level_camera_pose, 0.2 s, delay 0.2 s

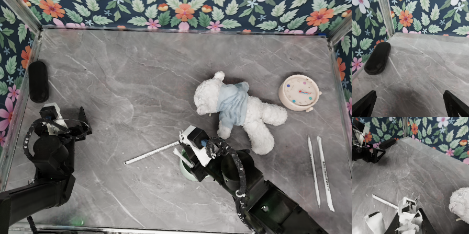R 23 572 122, -66 41 64, 70 0 72, 22. L -345 672 230, -23 29 93, 97 6 22, 96. Camera 762, -1 95 31, 100 1 0
R506643280434541564570500572022 L414668308477529593597506522096

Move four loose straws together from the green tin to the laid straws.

R505643281434540564570500572020
